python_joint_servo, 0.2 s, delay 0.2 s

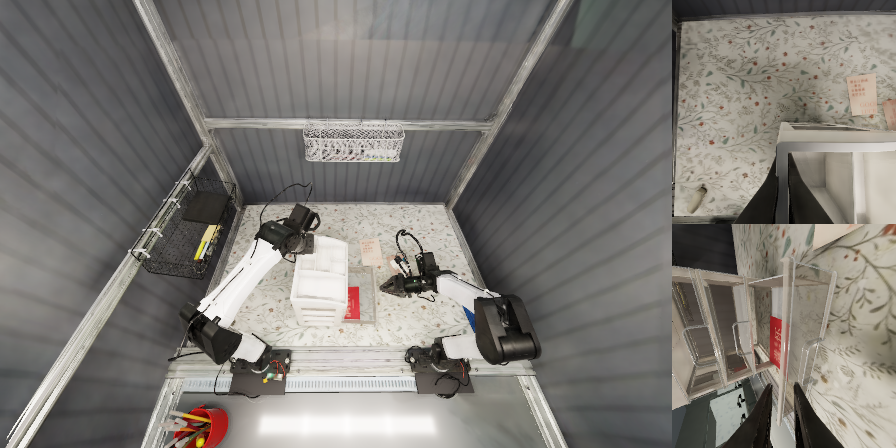R joints 5 82 34 -24 -56 16, 226 -137 82, 7 85 -52, 5 -52 -85, 19. L joints -30 85 90 -68 -14 -25, 319 168 249, 49 0 -87, -4 -100 -2, 9. Camera -106 47 894, 63 0 -78, 0 -100 0
right.servo_j([0.093, 1.426, 0.597, -0.418, -0.984, 0.277])
right.gripper.move(0.019)
left.servo_j([-0.532, 1.483, 1.576, -1.190, -0.249, -0.429])
left.gripper.move(0.009)

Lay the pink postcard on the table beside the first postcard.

right.servo_j([0.413, 1.342, 0.792, -0.594, -0.480, 0.625])
right.gripper.move(0.029)
left.gripper.move(0.000)
